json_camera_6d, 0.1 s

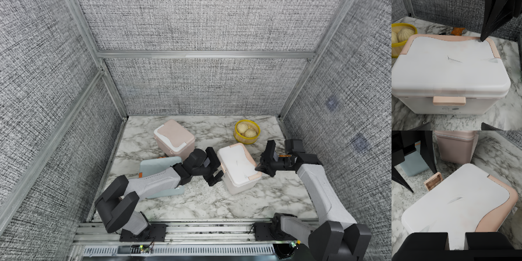R 295 187 794, -69 15 71, 44 -69 58, 0. L 103 212 821, 83 10 55, 34 70 -63, 74. Camera 900, 0 -63 -77
{"right": {"position": [0.295, 0.187, 0.794], "rotation": [-0.570, -0.711, -0.412, 0.442, -0.688, 0.576], "gripper": 0.000}, "left": {"position": [0.103, 0.212, 0.821], "rotation": [0.448, -0.707, -0.548, 0.338, 0.701, -0.628], "gripper": 0.074}}

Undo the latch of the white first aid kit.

{"right": {"position": [0.307, 0.199, 0.803], "rotation": [-0.613, -0.713, -0.340, 0.466, -0.674, 0.573], "gripper": 0.000}, "left": {"position": [0.095, 0.191, 0.807], "rotation": [0.410, -0.691, -0.595, 0.345, 0.721, -0.600], "gripper": 0.074}}
